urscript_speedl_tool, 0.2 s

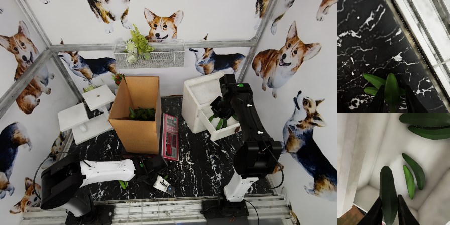R 248 613 514, 1 94 34, 68 25 -69, 24. L -54 821 234, 30 95 0, -48 16 -86, 35. Camera 854, 0 76 65, 100 1 0

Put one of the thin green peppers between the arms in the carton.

speedl(in_tool([-0.033, -0.215, -0.180, 0.63, 0.30, -0.89]), a=5) # right
rq_move(197) # right
speedl(in_tool([-0.006, 0.008, 0.008, -0.01, -0.01, 0.00]), a=5) # left
rq_move(165) # left
